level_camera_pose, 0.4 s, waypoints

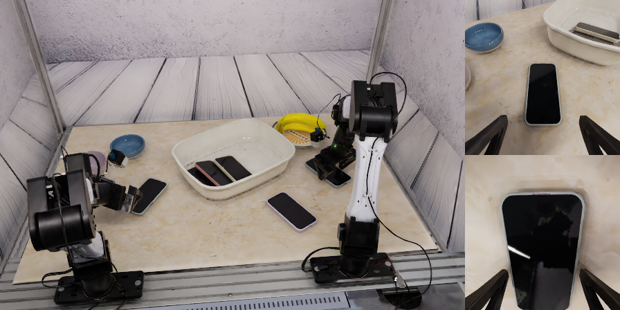R 315 846 1030, -9 99 12, 82 1 57, 87. L -305 776 859, 36 58 73, 90 -2 -43, 86. Camera 865, 0 60 80, 100 1 0
R579711507491599512582501557087 L424694465536558573590498457086

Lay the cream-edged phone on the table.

R562685508485598510583506556087 L424694465536558573590498457087
